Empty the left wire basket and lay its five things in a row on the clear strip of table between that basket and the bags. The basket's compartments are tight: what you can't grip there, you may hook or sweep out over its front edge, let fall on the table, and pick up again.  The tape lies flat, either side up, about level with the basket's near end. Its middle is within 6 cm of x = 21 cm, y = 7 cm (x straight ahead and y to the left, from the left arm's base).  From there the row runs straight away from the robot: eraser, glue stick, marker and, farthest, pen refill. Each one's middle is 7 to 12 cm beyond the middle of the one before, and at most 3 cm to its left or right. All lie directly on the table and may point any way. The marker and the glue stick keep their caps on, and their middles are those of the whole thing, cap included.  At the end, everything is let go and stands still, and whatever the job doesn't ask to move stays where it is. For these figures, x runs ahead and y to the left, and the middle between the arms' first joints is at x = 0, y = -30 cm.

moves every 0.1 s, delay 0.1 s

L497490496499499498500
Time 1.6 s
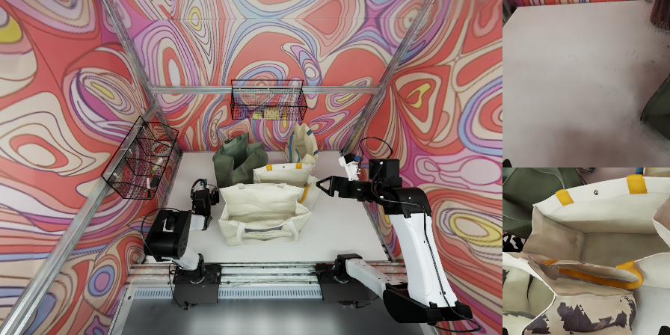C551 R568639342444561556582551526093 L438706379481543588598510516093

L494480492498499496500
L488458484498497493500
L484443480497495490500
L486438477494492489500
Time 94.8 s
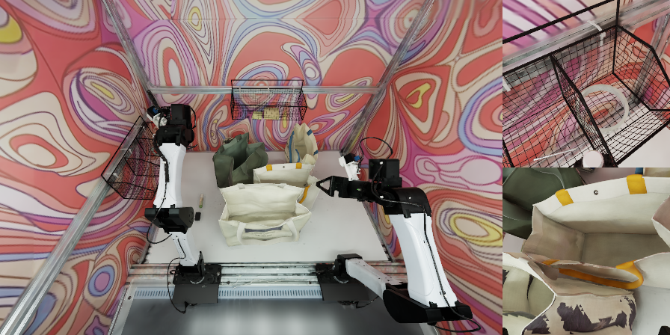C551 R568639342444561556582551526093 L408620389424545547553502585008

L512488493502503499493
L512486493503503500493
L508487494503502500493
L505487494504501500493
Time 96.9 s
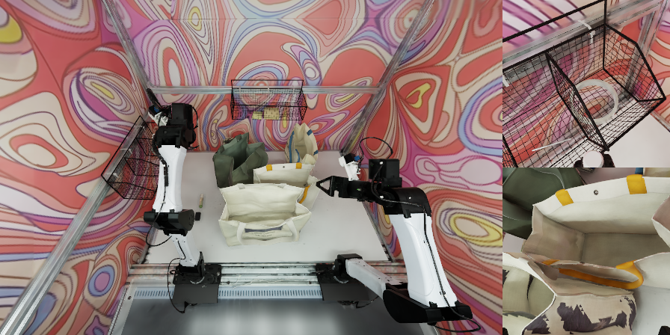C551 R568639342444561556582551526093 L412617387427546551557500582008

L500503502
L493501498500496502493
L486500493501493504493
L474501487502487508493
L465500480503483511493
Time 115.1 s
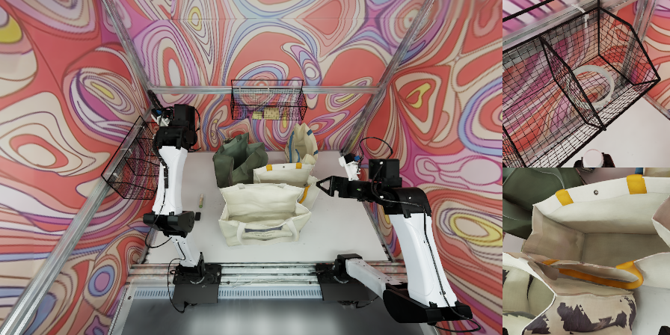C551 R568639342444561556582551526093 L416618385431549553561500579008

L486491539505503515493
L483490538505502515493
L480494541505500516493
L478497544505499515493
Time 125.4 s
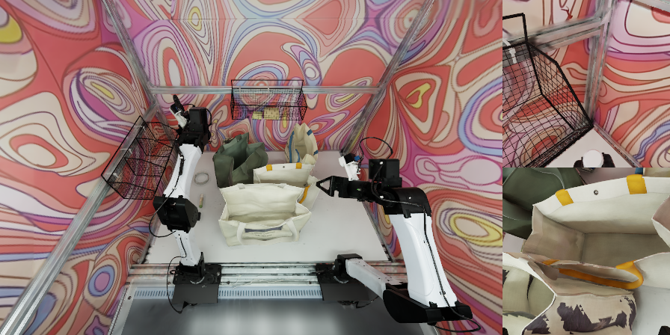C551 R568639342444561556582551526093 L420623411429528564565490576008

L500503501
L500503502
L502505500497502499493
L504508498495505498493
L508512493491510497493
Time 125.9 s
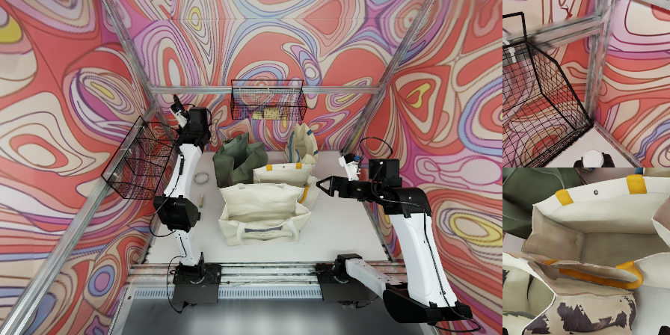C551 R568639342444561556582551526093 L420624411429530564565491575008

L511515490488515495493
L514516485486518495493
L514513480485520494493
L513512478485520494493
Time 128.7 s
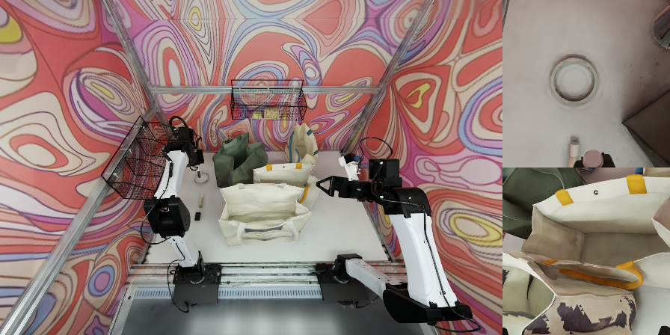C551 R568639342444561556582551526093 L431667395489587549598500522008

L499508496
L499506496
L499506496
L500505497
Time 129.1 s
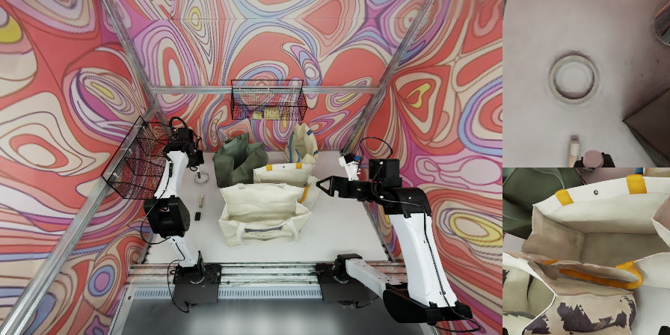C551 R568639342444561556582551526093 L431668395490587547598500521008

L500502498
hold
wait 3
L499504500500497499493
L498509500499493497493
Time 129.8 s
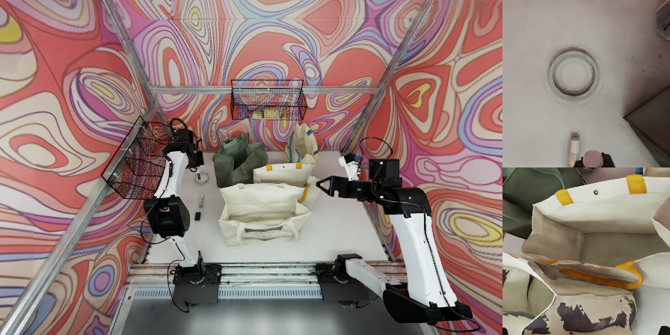C551 R568639342444561556582551526093 L431670394490588546598500521008

L496519502497487495493
L494525504496481492493
L493533505495477491493
L492538505494475490493
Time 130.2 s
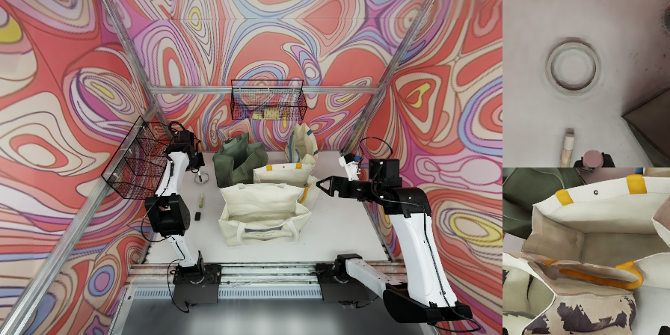C551 R568639342444561556582551526093 L430675394491590542595496531008

L492537505494474490493
L491535506495473491493
L491534506495473491493
L492534505495473491493
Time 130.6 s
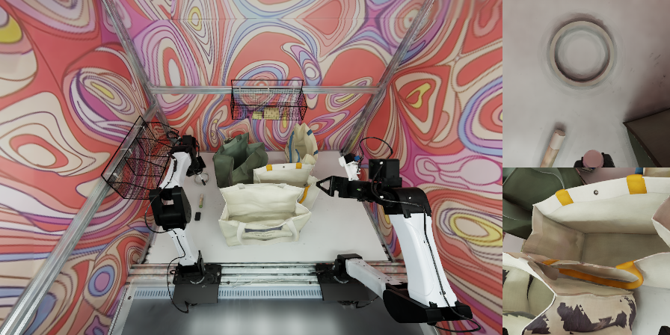C551 R568639342444561556582551526093 L428687394491595531585491552008

L492534504496473490493
L493532503497473489493
L494530502499473488493
L496530500500474488493
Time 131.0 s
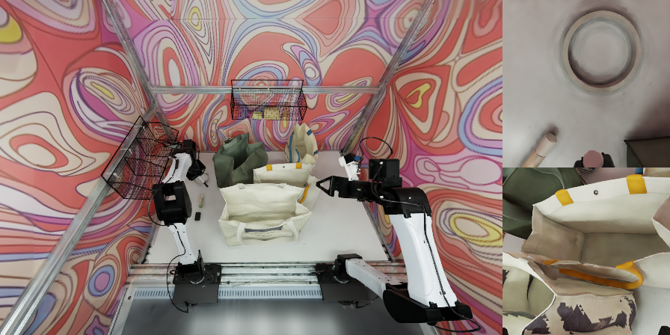C551 R568639342444561556582551526093 L426697394493597524568487572008

L497529499501474488493
L498528500502474487493
L498527501503474487493
L497526501504474487493
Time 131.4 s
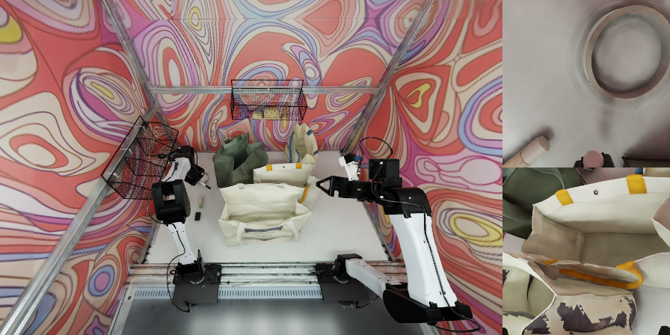C551 R568639342444561556582551526093 L425705392499597522547481586008

L498525501504476487493
L498521503505479488493
L499513505505484491493
L499510507504488493493
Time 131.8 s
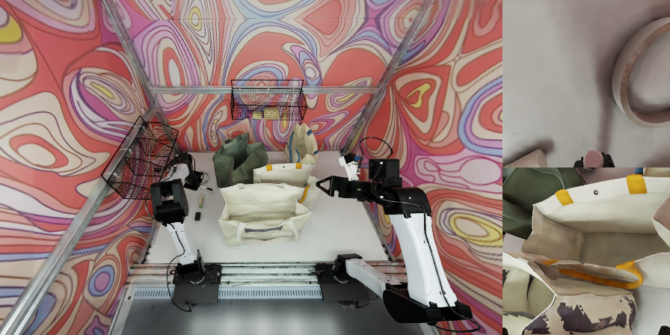C551 R568639342444561556582551526093 L424714390505597524525475594008

L499508507504491494493
L499509504503493494493
L499512501501494495493
L500511501500495496493
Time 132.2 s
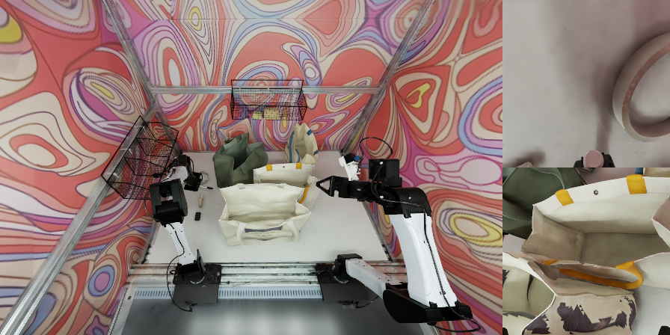C551 R568639342444561556582551526093 L423716391508596528516471594008

L500510502501496496493
L500513501500496496493
L499513499500496496493
L500510500499497497493
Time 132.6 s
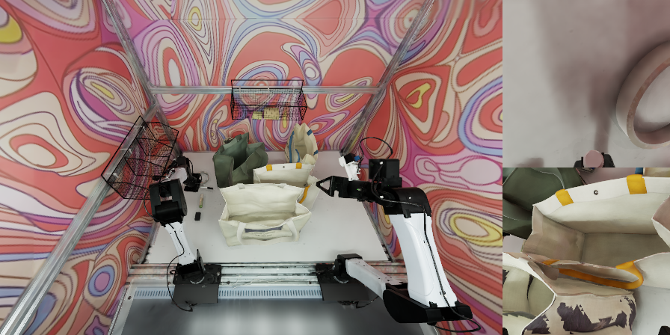C551 R568639342444561556582551526093 L423718392511595530512469594008

L501507500499498498493
L501505501499498499521
L501505501499498499521
L501505500499498499516
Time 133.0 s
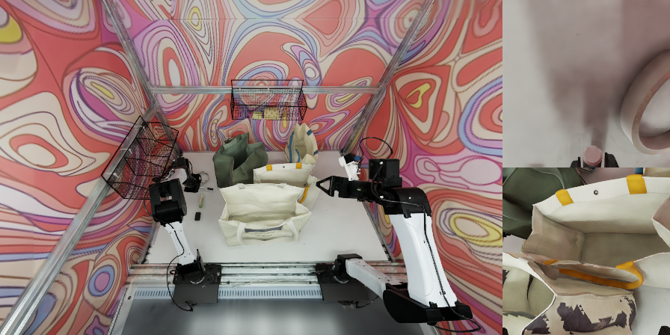C551 R568639342444561556582551526093 L423719392511595531511468594020

L501505500
L501503499
hold
hold
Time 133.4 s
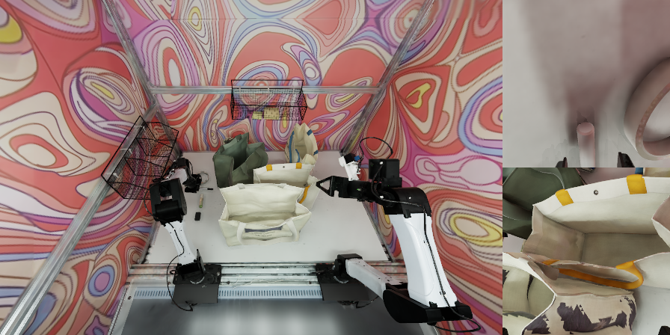C551 R568639342444561556582551526093 L423720392512595530509469595028

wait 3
L502497500499503503500
L502493501498505506500
L504486503497509511507
L505480507496514515507
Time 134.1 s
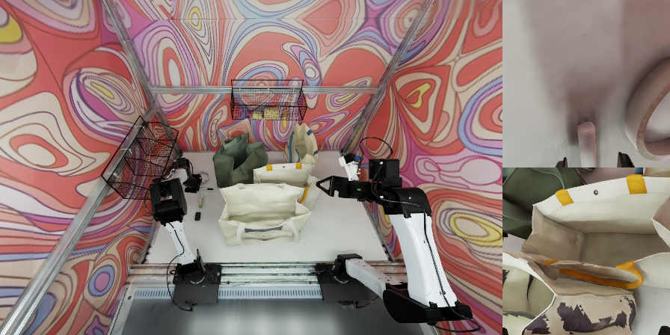C551 R568639342444561556582551526093 L423720391511595529511470595029

L504481511497518516500
L502486511498521516500
L499495509498523515500
L499498509498525514500
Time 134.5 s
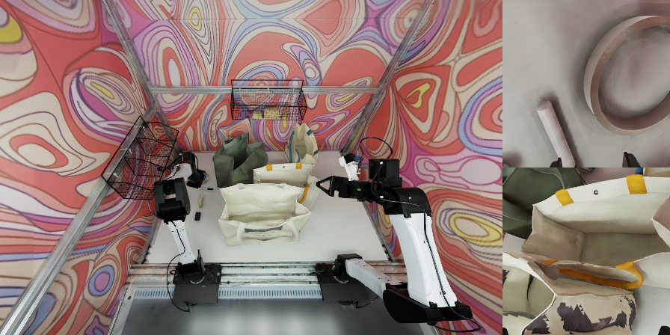C551 R568639342444561556582551526093 L426715396504596528530472591034

L500497513499526513500
L501494516500527513500
L502493518501527513500
L503494517501528513500
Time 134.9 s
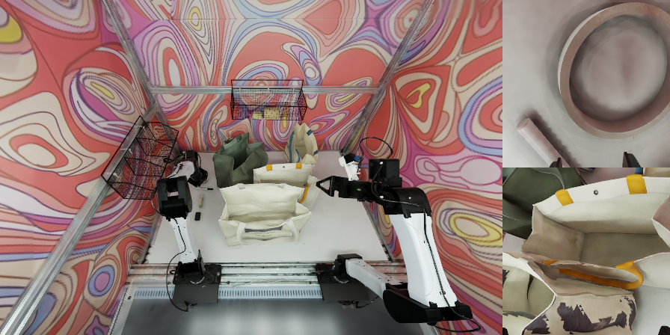C551 R568639342444561556582551526093 L427716399501597526553477582034

L503494517501528512500
L502495517500528512500
L502494517501528513500
L502494517501528513500
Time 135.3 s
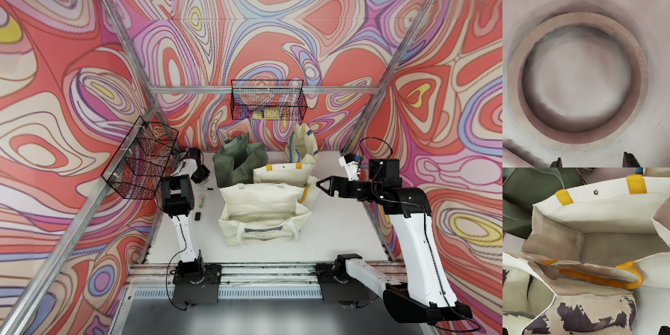C551 R568639342444561556582551526093 L429716404499596527574482565034

L503494516501528513500
L503493517501526512500
L501494513501520510500
L501494511501518509500
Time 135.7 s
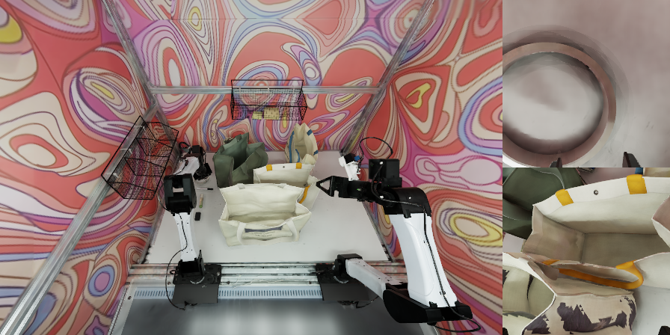C551 R568639342445561556582551526093 L430715408497596529589489545034

L501494511501516508500
L501494512501516508500
L501494512501514507500
L501494510501514507500
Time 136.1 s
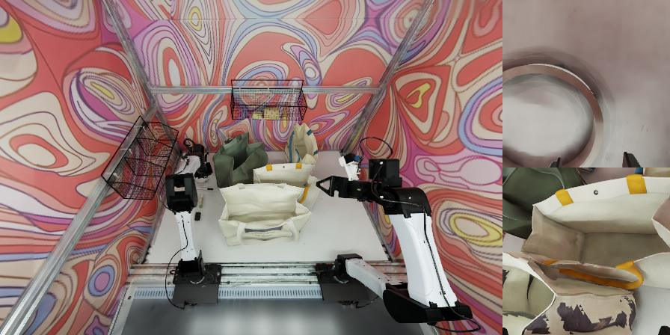C551 R568639342445561556582551526093 L431715411496595530595494531034

L501494510501514507500
L500494508501510506500
L500494507501507504500
L499494505501504503500
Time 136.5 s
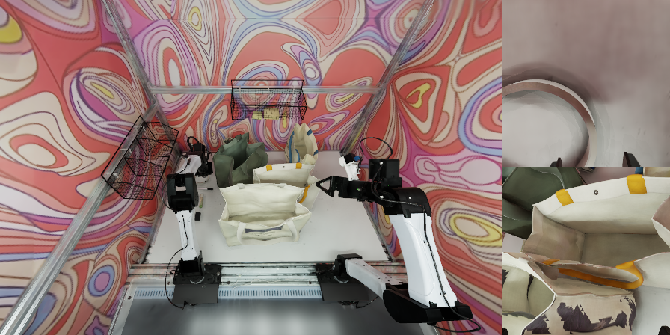C551 R568639342445561556582551526093 L431715412496595530598497521034

L499494505501503503500
L499494505501502502500
L499494505502502502500
L499495504
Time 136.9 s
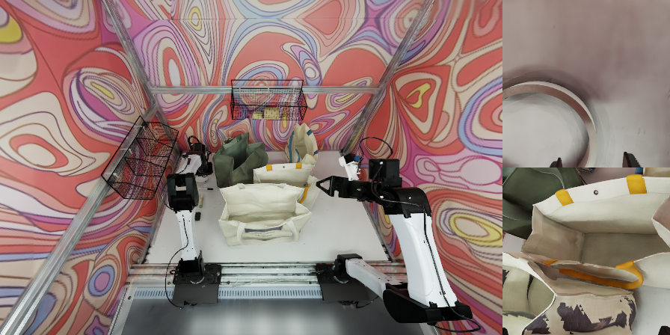C551 R568639342445561556582551526093 L431715413496595530598498519034

L500497502
L500497502
L500497502
L500497502
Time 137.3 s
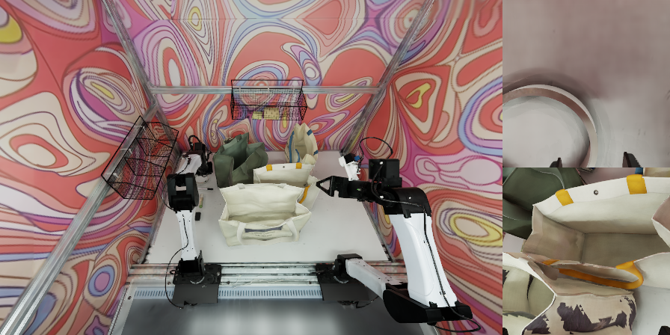C551 R568639342445561556582551526093 L431715413495595530598499518034

L500497502
L500497502
L500497502
L500498501
L500498501
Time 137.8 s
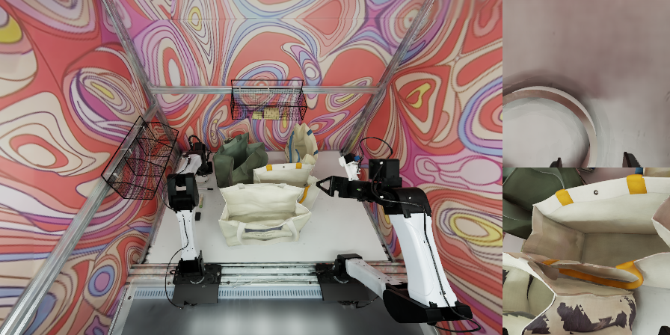C551 R568639342445561556582551526093 L431715413495595531598500518034

L500498500
L500498500
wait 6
L500504500
L501510499
L501517499
L502524497
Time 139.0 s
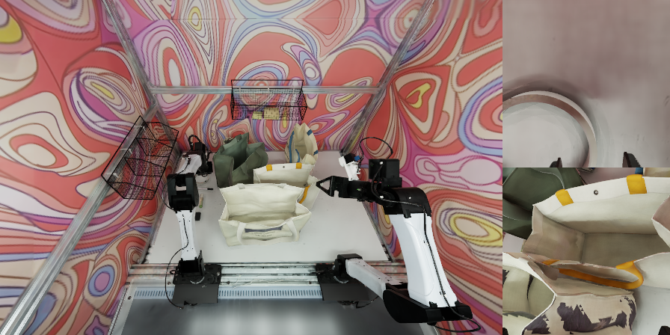C551 R568639342445561556582551526093 L431715414495595532598499518034

L502525497
L502525498
L501522498
L501521498
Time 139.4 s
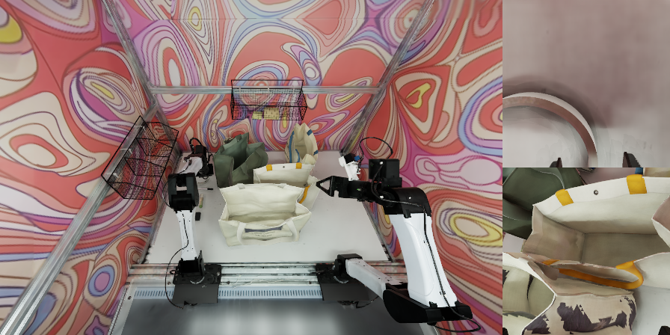C551 R568639342445561556582551526093 L431719414495594533598499518034

L501519497
L501518496497500500500
L501518495496500500495
L501518494496500500495
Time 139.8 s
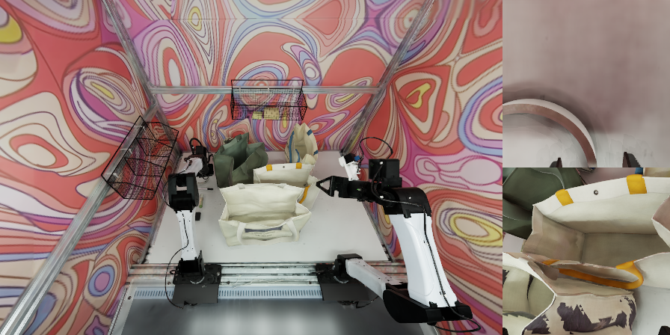C551 R568639342445561556582551526093 L431719415495594535598499518034

L501518494496500500490
L501518494496500500490
L500517494496500500490
L500514495496500500490
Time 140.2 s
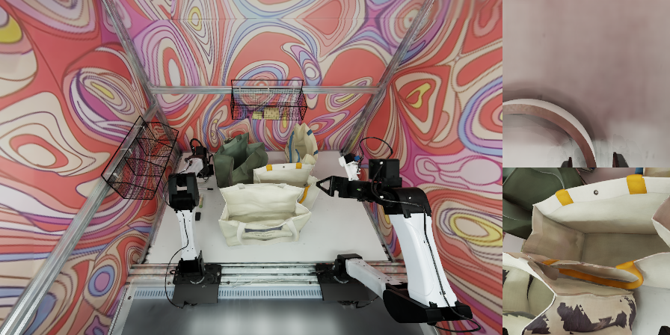C551 R568639342445561556582551526093 L432721414495594533598499518021

L500507497498500500491
L500501499499500500493
L501500499500500499494
L501500499500500499495
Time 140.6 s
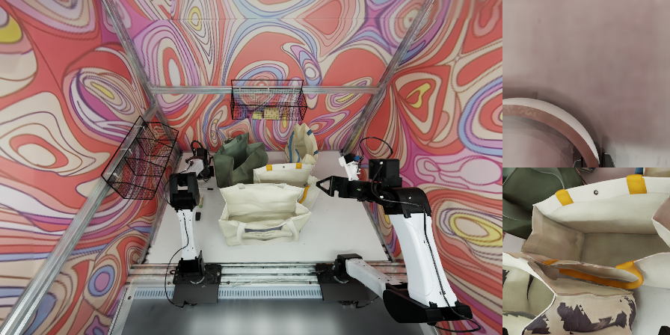C551 R568639342445561556582551526093 L431724413494595531598500518008

L501500499500500499495
L501500499500500499495
L501500499500500500495
L500496499500500500505
L500491499
L500482498
L500473497
L500464498
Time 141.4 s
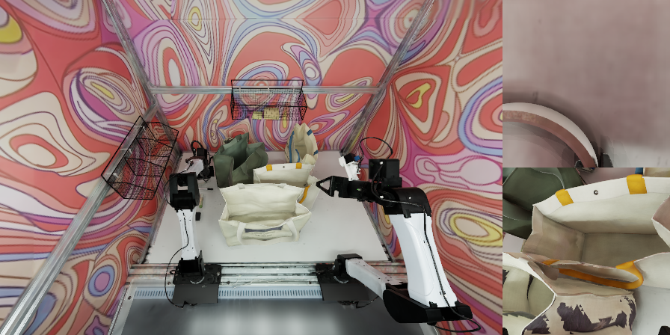C551 R568639342445561556582551526093 L431724413494595531598500518007

L500456499
L500457503503500500500
L500461505505500500500
L499465506505500500500
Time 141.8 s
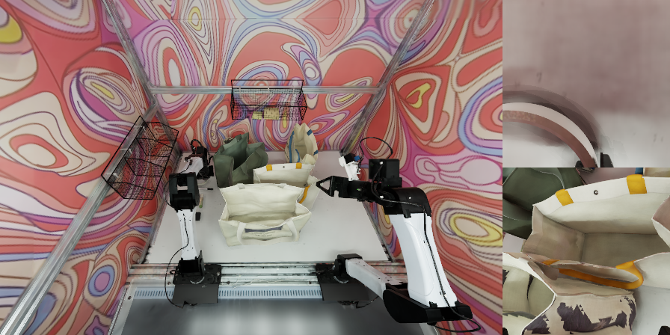C551 R568639342445561556582551526093 L432721411494596526598501518007

L500469506506500500500
L499469507506500500500
L499469508507500500500
L499472508506500500500
